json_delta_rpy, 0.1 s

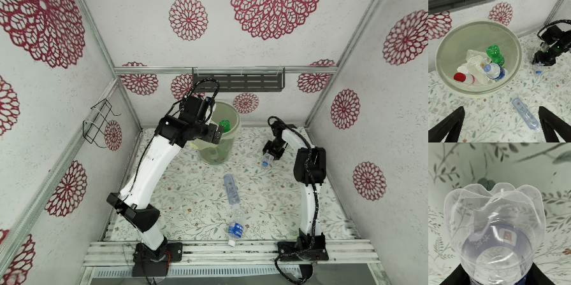R 481 -259 29, 6 12 -99, -56 -82 -13, 56. L 367 83 382, 65 -33 -69, -45 -89 1, 93. Camera -119 64 892, 64 0 -77, -1 -100 -1

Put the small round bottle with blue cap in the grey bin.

{"right": {"position": {"x": -0.7, "y": -1.0, "z": 20.3}, "rotation": {"roll": 0.0, "pitch": 0.2, "yaw": 0.1}, "grip": 0.16}, "left": {"position": {"x": -24.0, "y": -9.7, "z": -15.0}, "rotation": {"roll": 1.6, "pitch": 3.6, "yaw": 0.1}, "grip": 1.00}}
